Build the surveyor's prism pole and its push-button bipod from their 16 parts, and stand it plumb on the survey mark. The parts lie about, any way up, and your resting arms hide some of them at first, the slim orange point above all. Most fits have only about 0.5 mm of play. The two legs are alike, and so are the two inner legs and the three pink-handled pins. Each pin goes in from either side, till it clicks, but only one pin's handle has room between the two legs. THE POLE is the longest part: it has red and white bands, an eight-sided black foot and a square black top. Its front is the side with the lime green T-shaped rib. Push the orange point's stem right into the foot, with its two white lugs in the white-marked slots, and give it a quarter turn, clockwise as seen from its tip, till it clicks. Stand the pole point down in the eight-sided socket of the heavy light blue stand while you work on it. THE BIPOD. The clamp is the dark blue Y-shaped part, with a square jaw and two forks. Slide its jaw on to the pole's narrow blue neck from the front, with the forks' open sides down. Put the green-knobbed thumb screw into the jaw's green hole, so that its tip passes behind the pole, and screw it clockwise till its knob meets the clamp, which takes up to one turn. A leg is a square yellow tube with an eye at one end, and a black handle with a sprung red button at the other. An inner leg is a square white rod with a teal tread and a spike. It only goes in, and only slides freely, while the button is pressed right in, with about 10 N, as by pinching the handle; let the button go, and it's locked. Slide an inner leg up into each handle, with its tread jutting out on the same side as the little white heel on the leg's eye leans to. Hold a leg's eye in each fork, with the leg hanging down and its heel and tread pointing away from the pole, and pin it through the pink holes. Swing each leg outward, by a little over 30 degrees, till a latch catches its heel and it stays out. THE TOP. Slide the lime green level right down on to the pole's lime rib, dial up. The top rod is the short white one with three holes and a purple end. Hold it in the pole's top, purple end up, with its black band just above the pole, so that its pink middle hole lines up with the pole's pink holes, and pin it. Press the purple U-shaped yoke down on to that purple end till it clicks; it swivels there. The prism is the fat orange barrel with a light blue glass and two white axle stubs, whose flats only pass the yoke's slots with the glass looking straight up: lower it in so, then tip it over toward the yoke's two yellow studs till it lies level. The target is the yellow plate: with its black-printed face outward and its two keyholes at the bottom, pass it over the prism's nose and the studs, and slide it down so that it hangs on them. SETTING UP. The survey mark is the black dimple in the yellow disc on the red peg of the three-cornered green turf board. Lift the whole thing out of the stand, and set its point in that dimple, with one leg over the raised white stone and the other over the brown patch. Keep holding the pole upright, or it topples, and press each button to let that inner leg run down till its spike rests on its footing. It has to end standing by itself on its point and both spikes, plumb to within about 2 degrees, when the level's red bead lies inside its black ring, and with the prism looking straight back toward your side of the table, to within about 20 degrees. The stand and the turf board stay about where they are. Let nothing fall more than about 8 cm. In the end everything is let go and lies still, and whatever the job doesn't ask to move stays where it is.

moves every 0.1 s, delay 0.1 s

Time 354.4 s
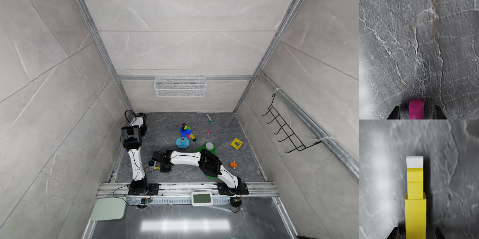C550 R469727314478597500502500600037 L410727391475597503510499599034

R501500501500500500463 L500500500500500500466
R501500501500500500484 L500500500500500500487
R501500500500500500484 L500500500500500500489
R501500500500500500484 L500500499500500500489
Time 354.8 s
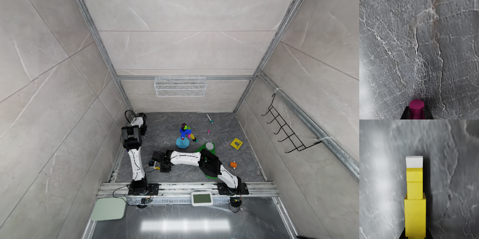C550 R469727314478597500502500600017 L410727391475597503510499599013

L500500499500500500489
R501495500 L500496500
R500490500 L500492499
R502478500 L501481499
R503467501 L502471499
R513460506501497501490 L512465498500499499490
R521454511503495504490 L522460500
R530454513504493506490 L535466498502497499490
